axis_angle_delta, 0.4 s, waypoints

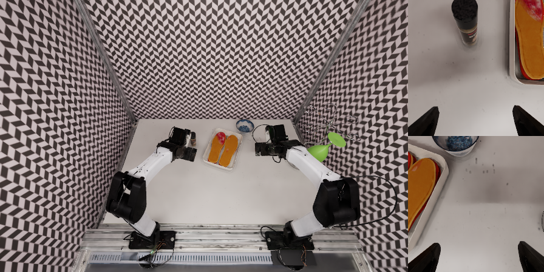R 398 -248 138, 54 1 -84, 3 -100 1, 90. L 388 173 122, 51 -16 -85, -30 -95 0, 90. Camera -116 69 889, 63 1 -78, 0 -100 -1

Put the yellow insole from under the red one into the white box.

right position: 0.0 0.0 0.0; rotation: -0.58 -0.36 0.73 0.1; gripper: 9.1
left position: 0.0 0.0 1.4; rotation: -0.38 -0.92 -0.05 1.6; gripper: 9.1
